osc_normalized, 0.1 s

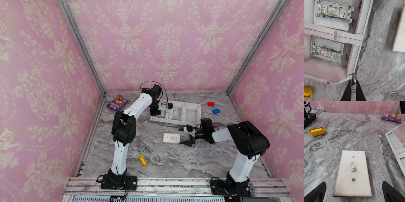R 280 -62 60, 5 94 -35, 100 -3 6, 86. L 410 96 133, 15 -22 -96, -99 -9 -13, 5. Camera -134 88 897, 65 5 -76, 5 -100 -3

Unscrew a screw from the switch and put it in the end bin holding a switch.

[-0.007, -0.001, 0.000, -0.001, 0.011, 0.000, -0.87, 0.023, -0.003, -0.010, -0.009, -0.002, -0.026, 1.00]
